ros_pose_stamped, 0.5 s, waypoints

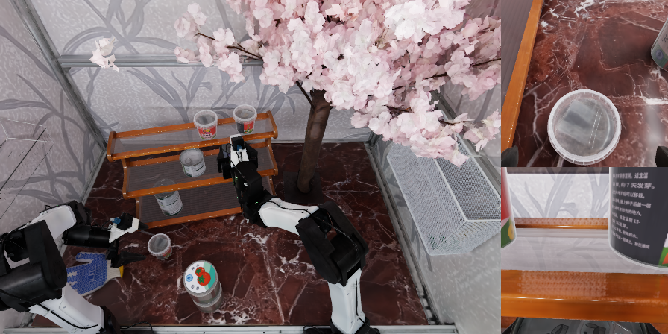R 496 -7 237, 97 24 0, 24 -97 0, 75. L 252 266 96, 13 -83 -55, -99 -16 0, 93. Camera -112 -58 887, 63 0 -77, -1 -100 0
right_pose: {position: {x: 0.4957, y: -0.0067, z: 0.2375}, orientation: {x: -0.703, y: -0.084, z: -0.701, w: 0.086}}
right_gripper: {position: 0.0749}
left_pose: {position: {x: 0.2521, y: 0.2661, z: 0.0960}, orientation: {x: 0.670, y: -0.569, z: 0.362, w: 0.310}}
left_gripper: {position: 0.0932}

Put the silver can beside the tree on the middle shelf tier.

right_pose: {position: {x: 0.5011, y: -0.0018, z: 0.2223}, orientation: {x: -0.706, y: -0.088, z: -0.697, w: 0.091}}
right_gripper: {position: 0.0698}
left_pose: {position: {x: 0.2521, y: 0.2659, z: 0.0961}, orientation: {x: 0.670, y: -0.570, z: 0.362, w: 0.310}}
left_gripper: {position: 0.0931}
